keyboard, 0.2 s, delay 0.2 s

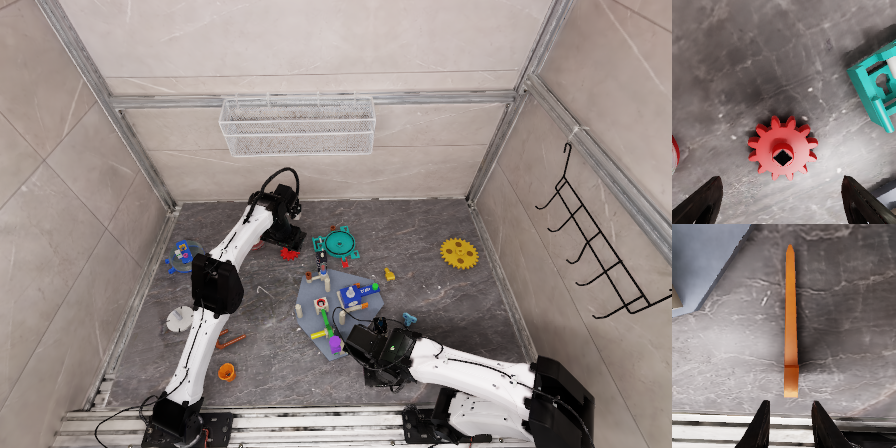R 107 839 212, 0 99 14, 100 -1 6, 30. L -166 840 606, 7 98 16, 93 0 -36, 82. Camera 896, -1 77 64, 100 1 0

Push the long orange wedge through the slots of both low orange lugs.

L> a1 f1 s2
